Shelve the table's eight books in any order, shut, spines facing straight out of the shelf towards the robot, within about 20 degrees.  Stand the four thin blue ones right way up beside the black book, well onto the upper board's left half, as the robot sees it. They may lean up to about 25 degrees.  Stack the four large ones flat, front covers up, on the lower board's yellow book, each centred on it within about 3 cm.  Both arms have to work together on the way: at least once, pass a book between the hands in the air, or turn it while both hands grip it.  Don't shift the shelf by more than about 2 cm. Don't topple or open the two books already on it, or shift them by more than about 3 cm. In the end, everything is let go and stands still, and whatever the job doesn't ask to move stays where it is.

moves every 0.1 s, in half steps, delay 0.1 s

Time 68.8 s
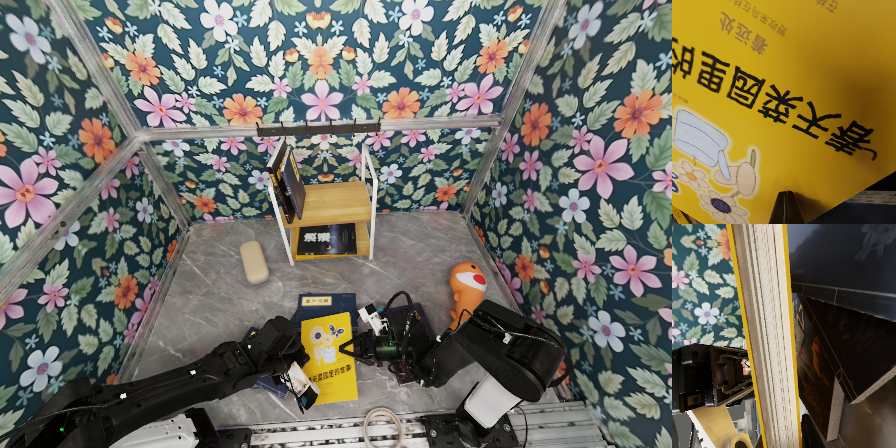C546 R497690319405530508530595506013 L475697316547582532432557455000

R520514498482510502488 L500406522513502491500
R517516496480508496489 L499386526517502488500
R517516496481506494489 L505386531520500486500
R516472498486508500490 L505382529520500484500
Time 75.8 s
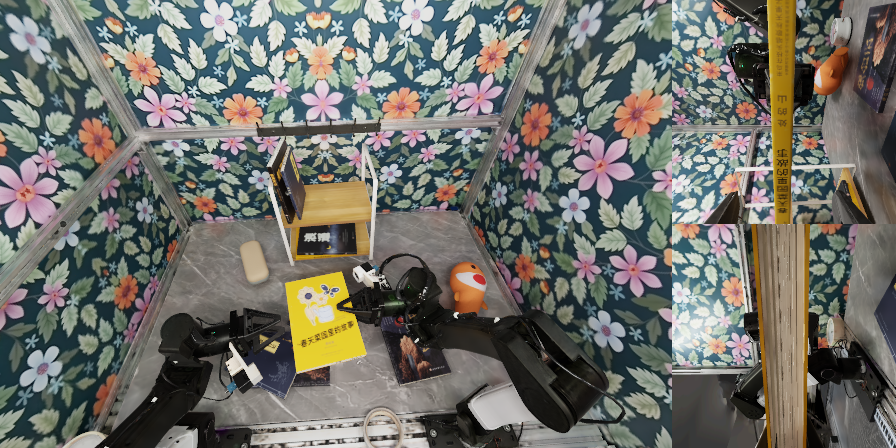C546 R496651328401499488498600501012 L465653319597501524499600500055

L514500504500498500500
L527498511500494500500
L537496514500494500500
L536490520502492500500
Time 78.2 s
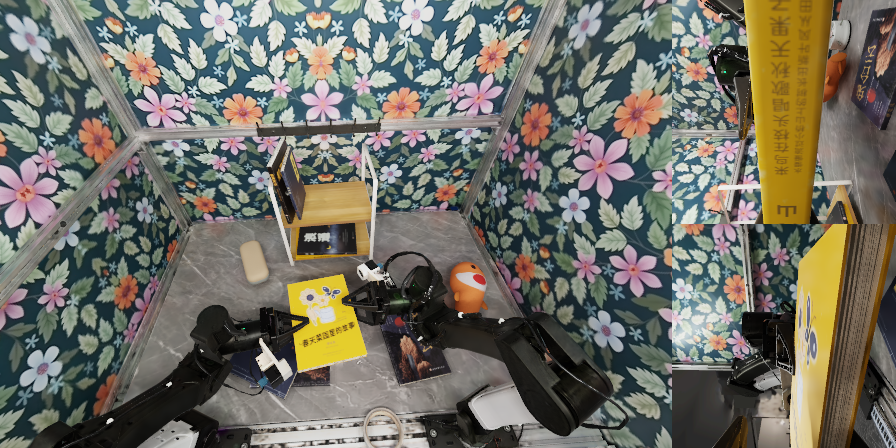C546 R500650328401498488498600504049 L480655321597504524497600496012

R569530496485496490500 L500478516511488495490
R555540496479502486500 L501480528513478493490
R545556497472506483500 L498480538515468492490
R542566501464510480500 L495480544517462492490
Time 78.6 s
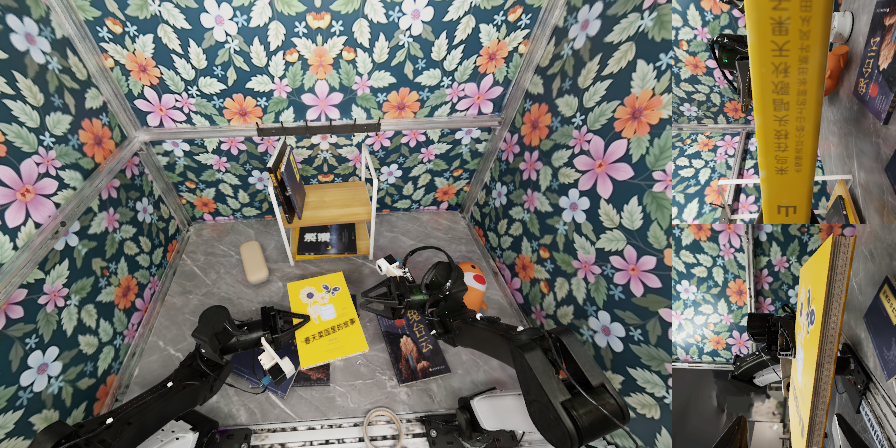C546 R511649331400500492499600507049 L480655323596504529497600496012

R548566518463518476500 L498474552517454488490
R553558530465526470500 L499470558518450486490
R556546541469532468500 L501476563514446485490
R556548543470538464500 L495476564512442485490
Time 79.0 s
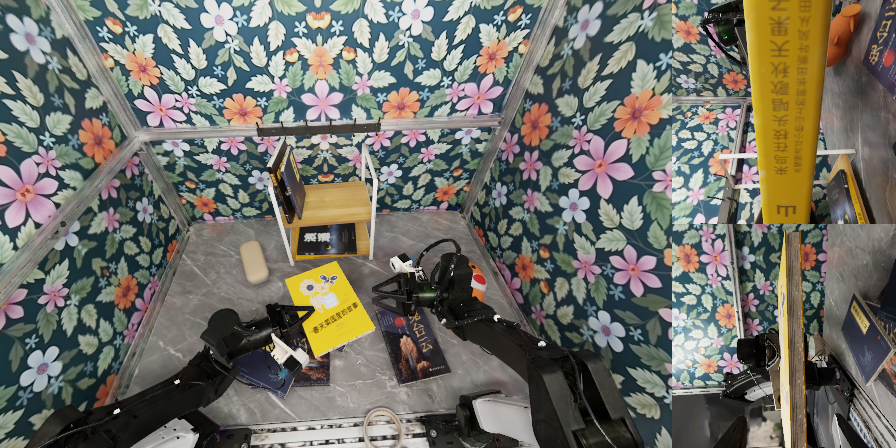C546 R518651338400509504509600502049 L483656329589504545498600497012

R558558543466540464500 L495470566512440481490
R558562543466540464500 L492460568513440477490
R549558534465534470500 L491452561513446475490
R540556523465528476500 L488438555515452474490
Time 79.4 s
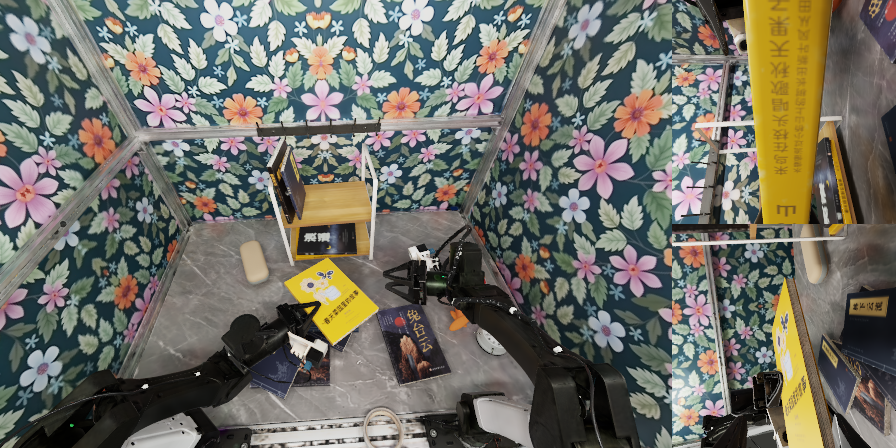C546 R527653349406524526524597495049 L485664337575509565495600492012

R532556516464524480500 L489424547520460470490
R532554516466524482500 L491422543520464470490
R541550529470528479496 L497438546515460472490
R552546540473534473500 L502450551513454473490
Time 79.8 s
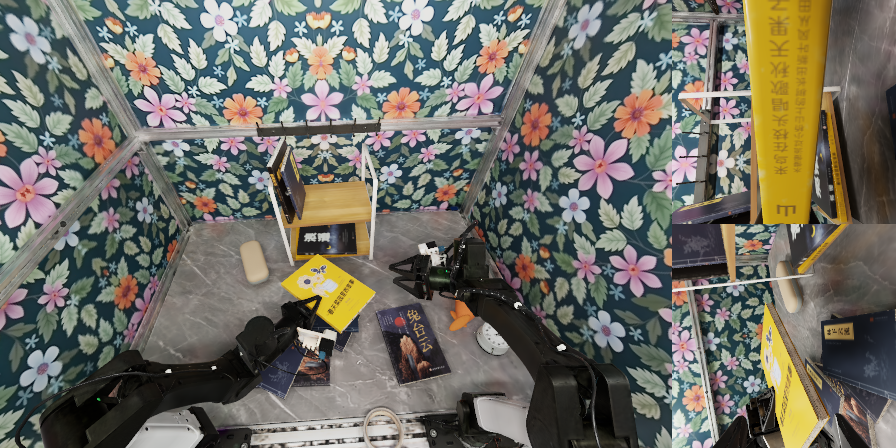C546 R532655355414535537532594486049 L485666343562510578495599491012

R546536539476532477500 L503460549511456477490
R537530530480526482500 L497464544508460479490
R528526521481522488500 L490464539508462481490
R526524521481520490500 L492470537506466483490
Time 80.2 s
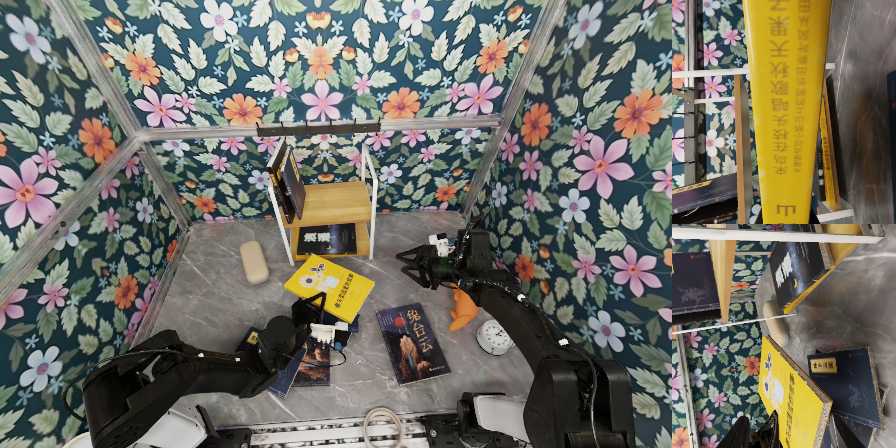C546 R538654364424543549539590482046 L487670348547514587494599488012

R519528510481514494500 L499472540506460481490
R512532499480508498500 L505476547506454479490
R507538489478504500500 L506486551506448483490
R504538484478502501500 L500496552504446486490
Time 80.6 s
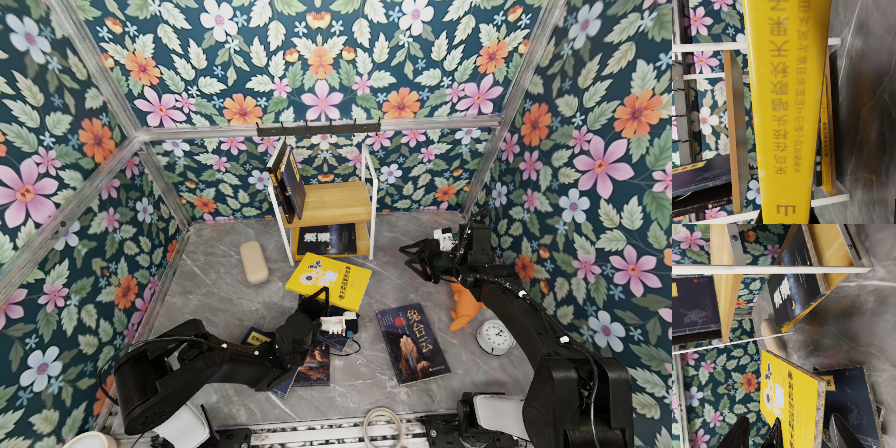C546 R540653368430545555541589480046 L489672354531514594496599487012

R502536484478502501500 L492502551501444488490
R502536484478500501500 L489502545501446488490
R502532484480500502500 L486500535501456488490
R500524486484500502500 L489498525503466490490
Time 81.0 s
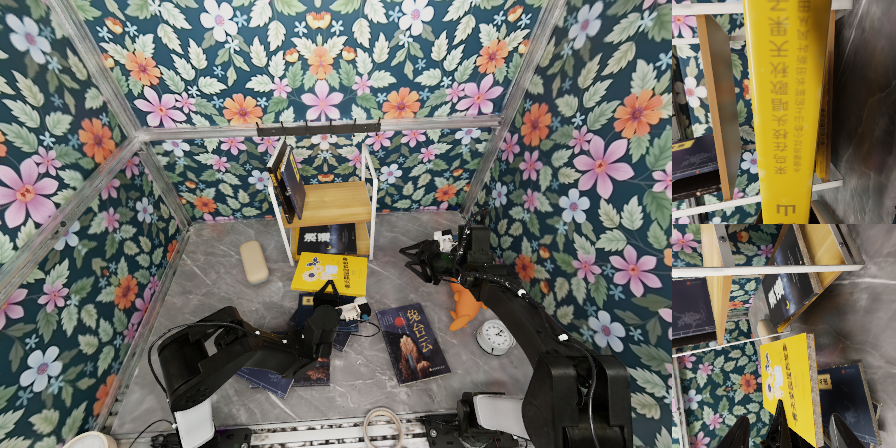C546 R541655368430547553541588476046 L491675361508515598498599485012

R497512490492500501500 L494498519503474492490
R497504494 L500498516503480492490
R498502496 L504496515505486493490
L503494512505488493490
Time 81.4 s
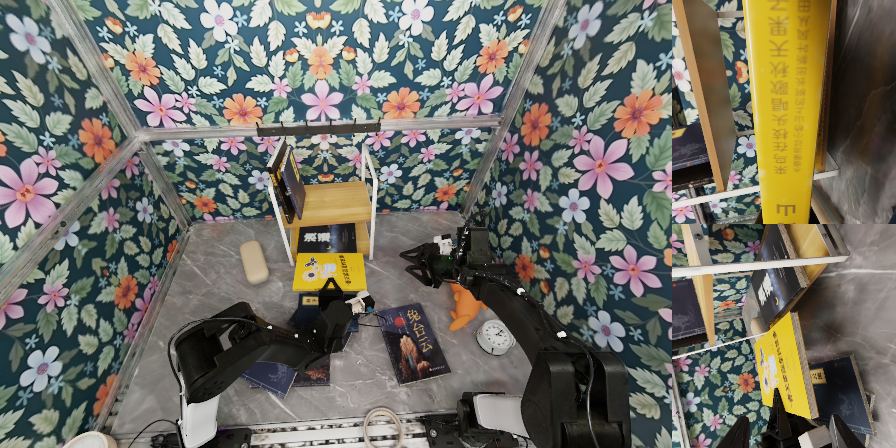C546 R541657367430550551541587471046 L491677364497516599498599484012

L505494513505488493490
L504494515505488493490
L505490513505488491490
L499490508505490491490
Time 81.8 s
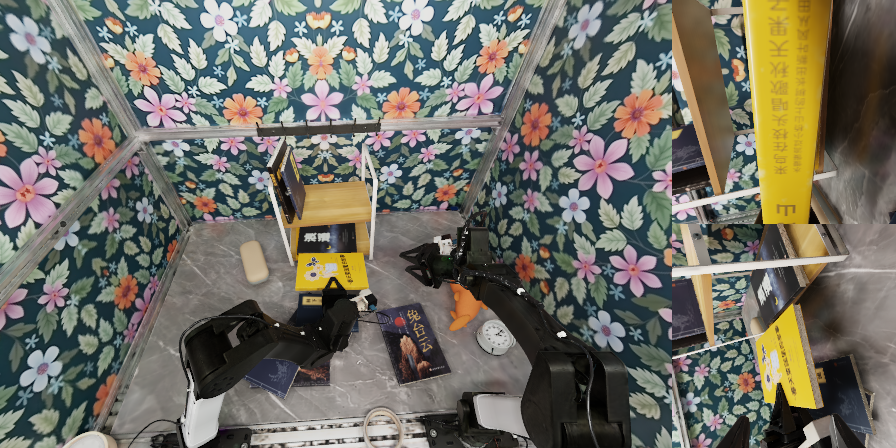C546 R541658367430550551541587471046 L493679366494517598497599483012

L496488504505492491490
L496486502505494489490
L498486502505494489490
L498484502505494489490
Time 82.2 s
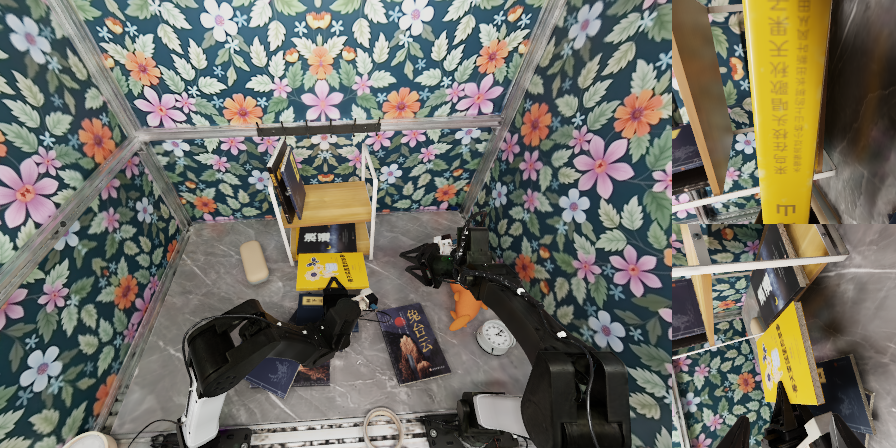C546 R541658367430550551541587471046 L493679366493517598496598483012

L498486502505496491490
L500488504505496493490
L500490502505498494490
L500490502505498494490
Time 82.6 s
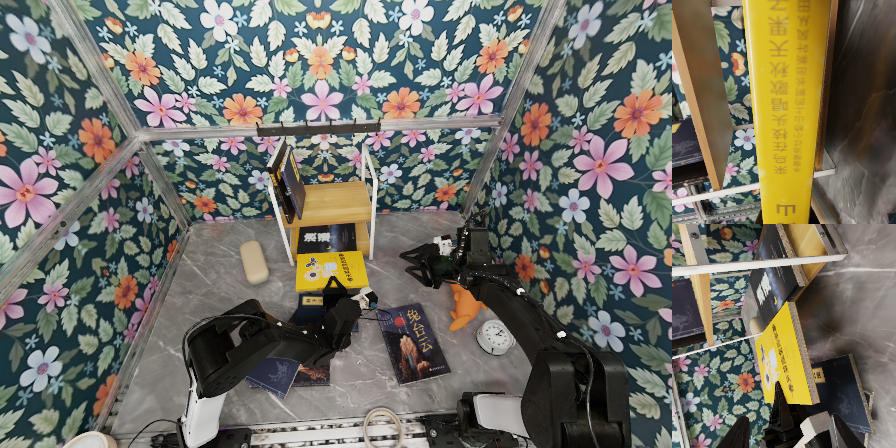C546 R541658366430550551541586471046 L492679366491516598499599484012

L502494502
hold
hold
hold
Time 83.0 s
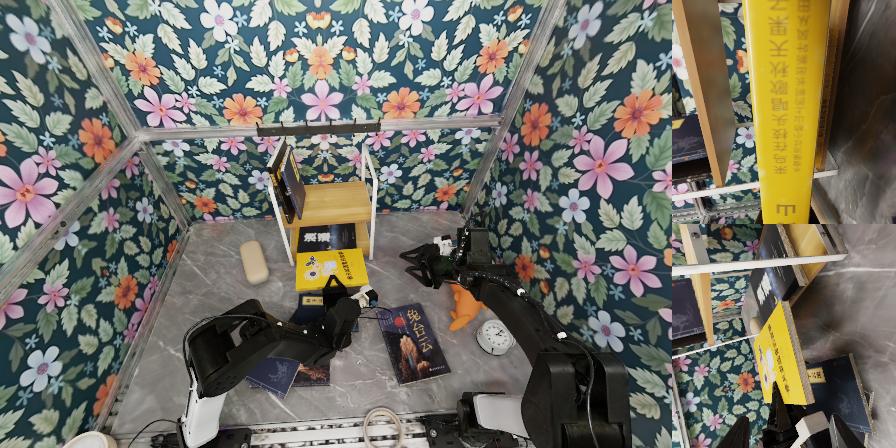C546 R541658366430550551541587471046 L492677366490514598502599486012

hold
hold
L497510528496504504490
L494520556493504507490
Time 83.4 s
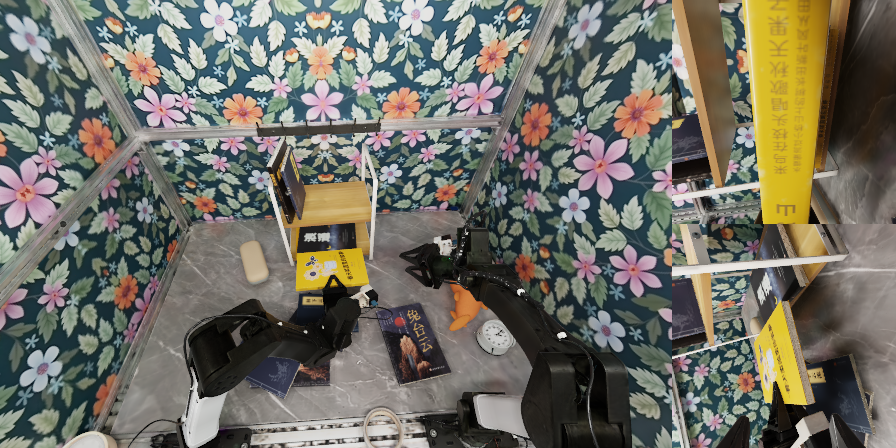C546 R541658366430550551541587471046 L492677366490514599502599486012

L498518552493506507490
L493518566495506509490
L498516568495508509490
L503516583497510510490
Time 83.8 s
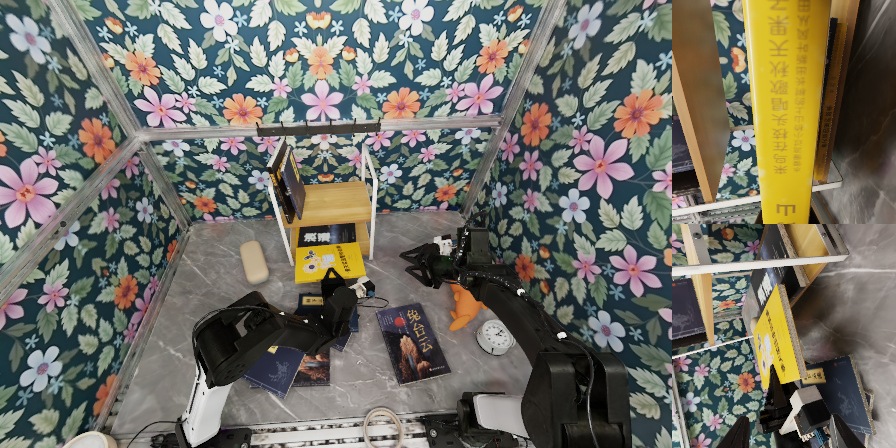C546 R541658366430550551541587471046 L491679375489515598502599485012

L500512591497510508490
L498510572497510506490
L500508570497510506490
L502508575497510506490
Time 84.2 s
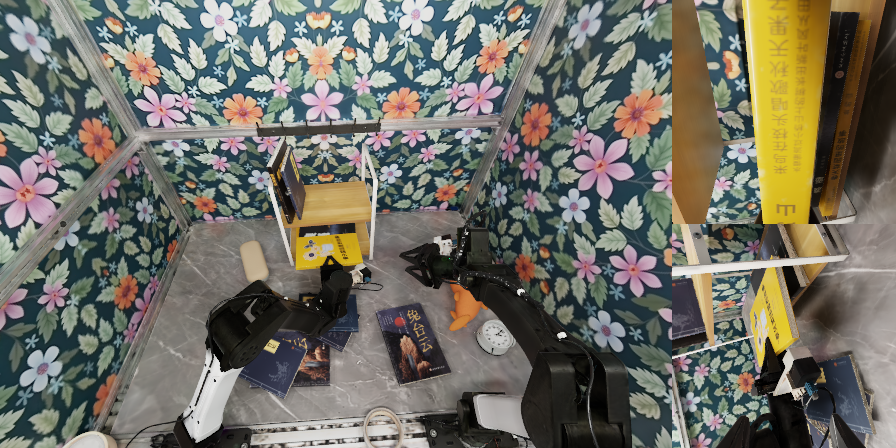C546 R541658366430550551541587471046 L490681387489515598501599485012

L505508565497508506490
L498512568497508506490
L492514570495506506490
L495516566497506506490
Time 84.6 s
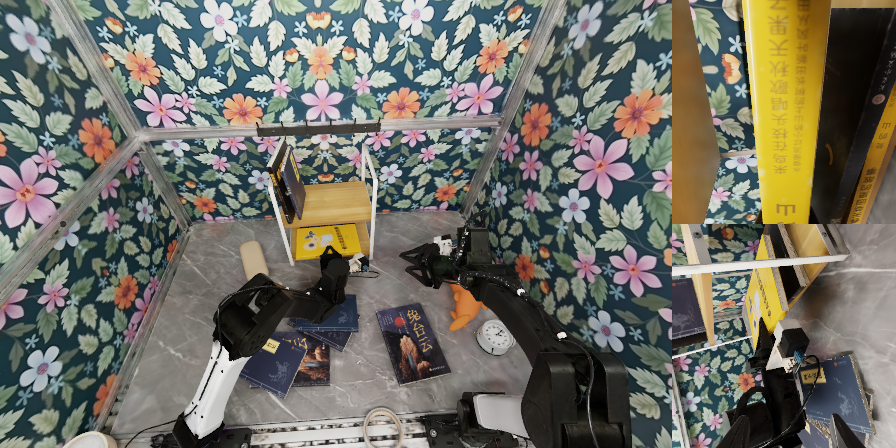C546 R541658366430550551541587471046 L489682399489514598503599487012

L493516558497506506490
L497516542497506506490
L501514530498508504490
L503508527500508502490
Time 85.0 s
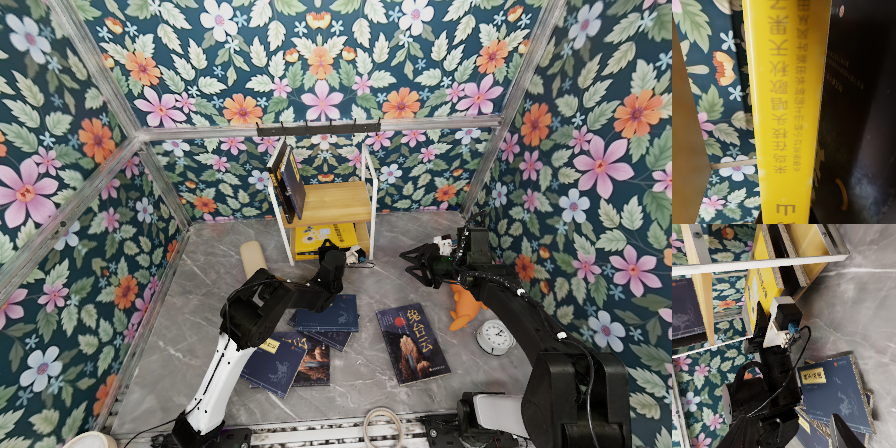C546 R541658366430550551541587471046 L487684408488513598503599487012

L501500526502508502490
L500506520498506502490
L501512512496506504490
L500518504484506502514
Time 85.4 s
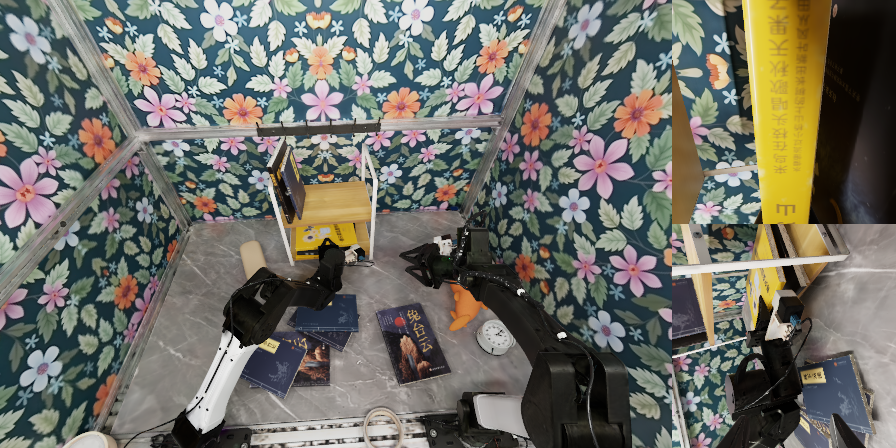C546 R541658366430550551541587471046 L487686410489513598503599487012

L500524498473506503500
L499530494464506502513
L493532487457504503500
L505540474445508504511
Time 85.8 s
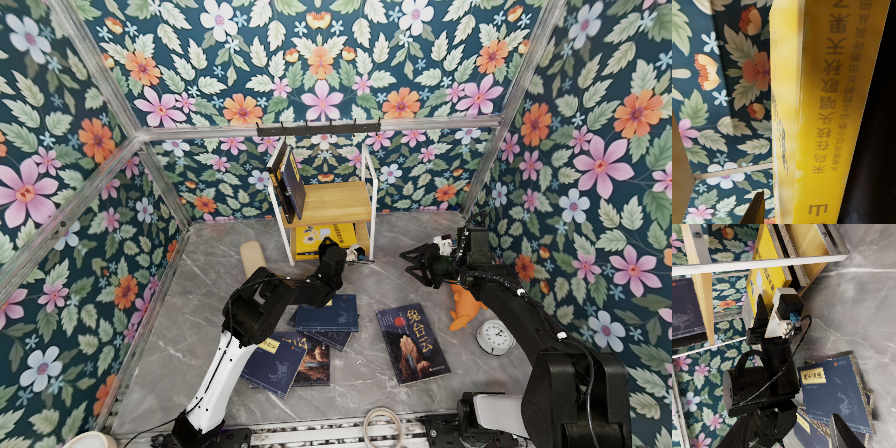C546 R541658366430550551541587471046 L487687411488520597504598481025

L516544462437512505510
L510534461439508503506
L498528462445504502500
L495534435459504503500
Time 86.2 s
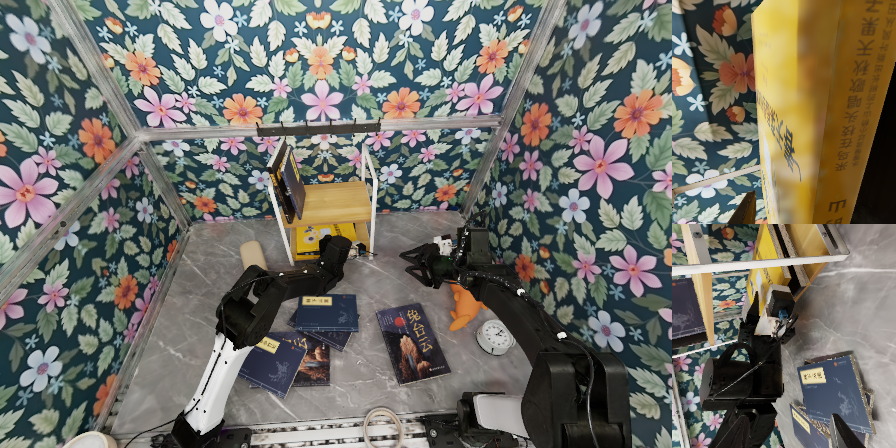C546 R541658366430550551541587471046 L488687411488536593506593465035

L494540407469506505500
L496540413475506505500
L498526407483506508500
L494514407491504511500
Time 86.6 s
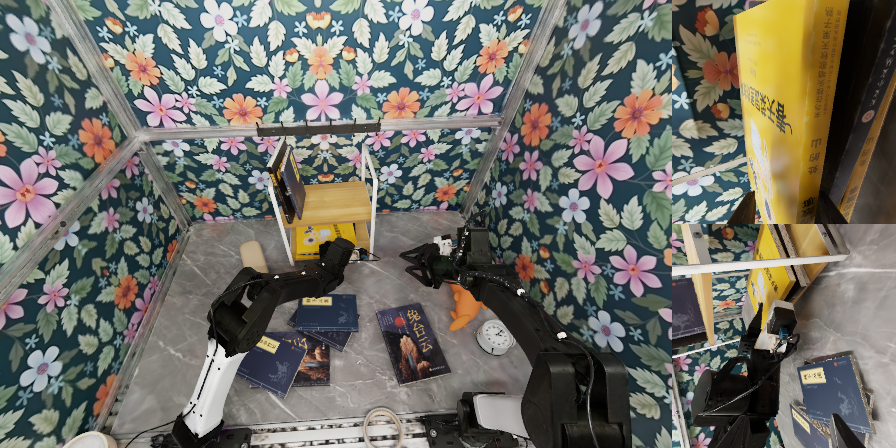C546 R541658366430550551541587471046 L489687403490543590507590458035

L487504406495502511500
L494458431504500504500
L495422455510498497500
L492408467515496496500
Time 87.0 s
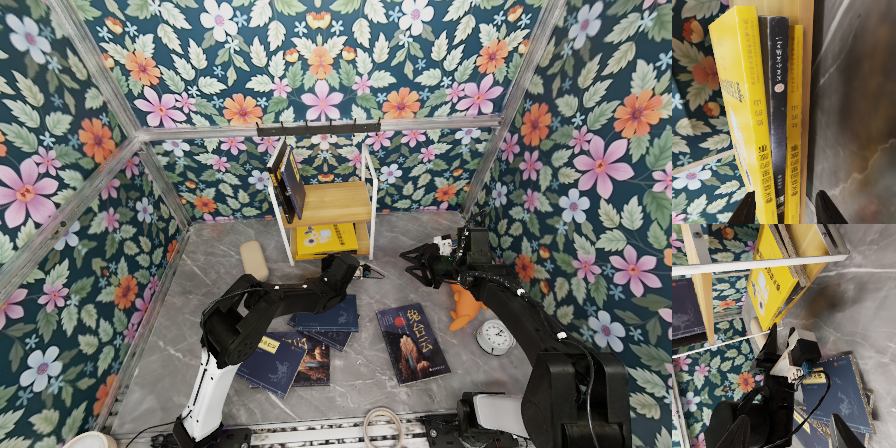C546 R541658366430550551541587471046 L490690391490545589501589455035

L490410465512498497500
L487448470
L485484476
L482510482493500509500
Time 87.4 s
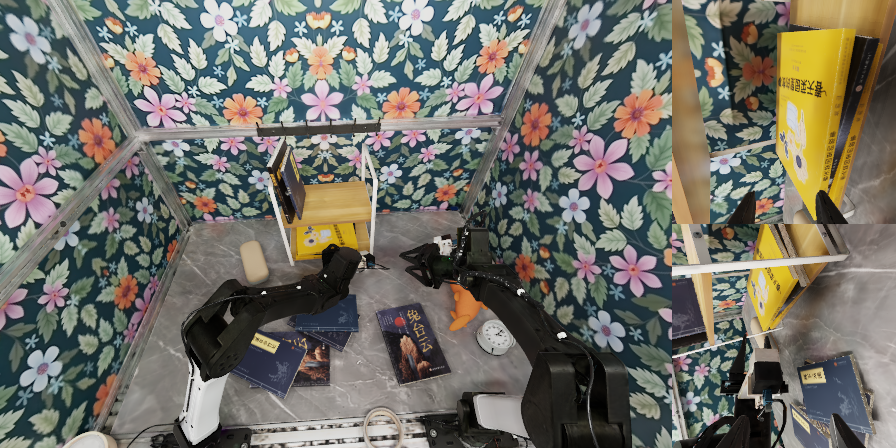C546 R541658366430550551541587471046 L492673389492535593508594466035

L482518482491500509500
L482518482491500509500
L482518482491500509500
L484514484493500509500
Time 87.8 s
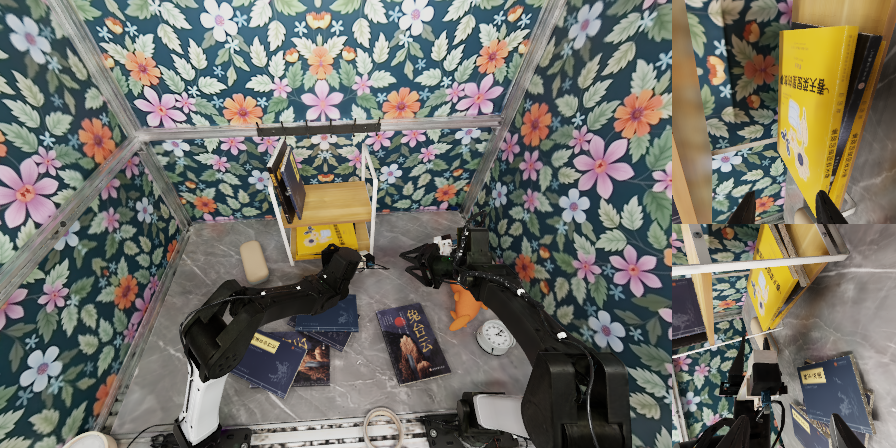C546 R541658366430550551541587471046 L492673388491535593507594465035

L489504489495500506500
L495500493
L498500498
L498502498
